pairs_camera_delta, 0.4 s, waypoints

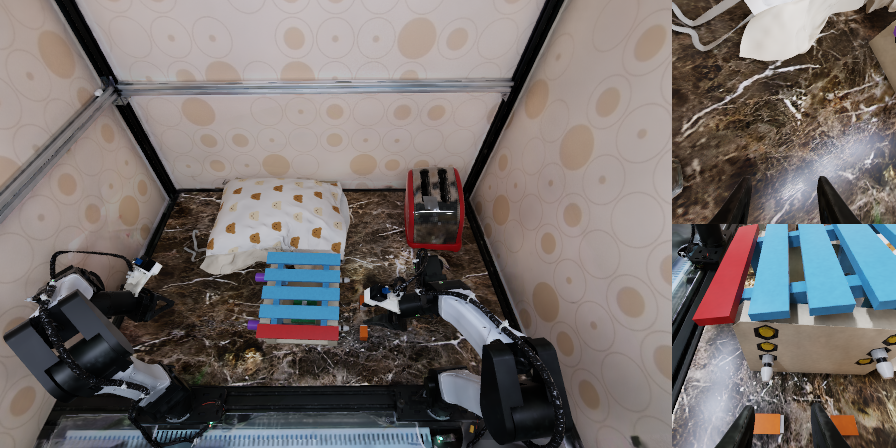R 80 225 790, -86 29 42, 2 -81 59, 42. L -458 203 825, 43 16 89, 86 21 -46, 46. Camera 866, 0 -64 -76

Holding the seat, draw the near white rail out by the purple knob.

R: position x=-13 y=-34 z=-41 rotation rx=-2.1 ry=+6.5 rz=-3.0 grip=-1 | L: position x=+45 y=+12 z=-5 rotation rx=-1.5 ry=+12.6 rz=+4.2 grip=-1
